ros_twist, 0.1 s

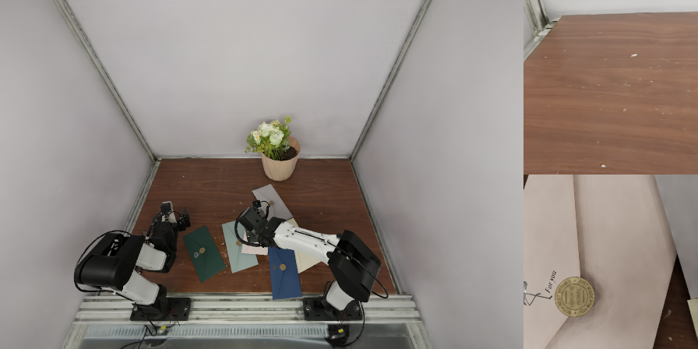R 271 -56 90, 52 4 -85, 20 -98 8, 80. L 350 327 95, 95 22 -23, 21 -97 -9, 91. Camera -107 -60 903, 63 0 -77, 0 -100 -1

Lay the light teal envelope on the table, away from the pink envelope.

right_twist: {linear: {x: -0.039, y: 0.139, z: -0.015}, angular: {x: -0.10, y: 0.34, z: 0.08}}
right_gripper: {position: 0.080}
left_twist: {linear: {x: 0.000, y: 0.000, z: 0.000}, angular: {x: 0.00, y: 0.00, z: 0.00}}
left_gripper: {position: 0.091}
